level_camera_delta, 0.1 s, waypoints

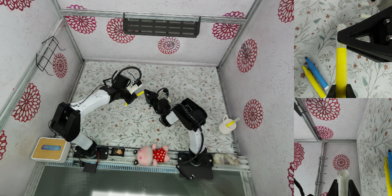R 0 838 566, -59 0 81, 1 100 0, 14. L -67 830 528, 51 77 38, 59 0 -81, 14. Camera 983, 1 85 53, 100 -1 0

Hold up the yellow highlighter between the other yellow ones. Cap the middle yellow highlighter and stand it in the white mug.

R500502498499502500486 L498502500499500500486
